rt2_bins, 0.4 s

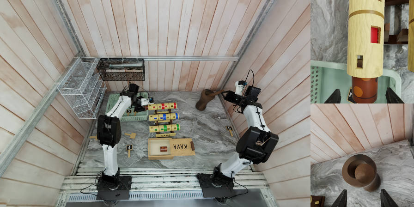R 480 -436 264, 87 21 -46, -1 -90 -43, 44. L 477 134 142, 31 -43 -85, -95 -10 -30, 58. Camera -118 62 904, 63 -1 -77, -2 -100 0

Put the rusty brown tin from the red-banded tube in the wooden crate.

0 128 128 128 128 128 128 135 129 126 124 128 128 128 95
